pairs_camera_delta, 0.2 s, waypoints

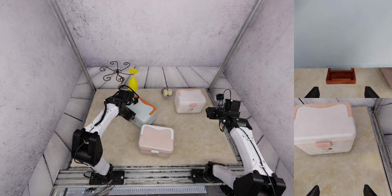R 416 79 796, 3 -15 99, 100 5 -3, 58. L -118 124 857, 22 40 89, 78 48 -41, 56. Camera 900, 1 -65 -76

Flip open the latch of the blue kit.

R: position x=+0 y=+0 z=+0 rotation rx=+0.0 ry=-0.1 rz=-0.5 grip=+1 | L: position x=-1 y=-4 z=-6 rotation rx=+1.0 ry=+0.6 rz=-0.3 grip=+1
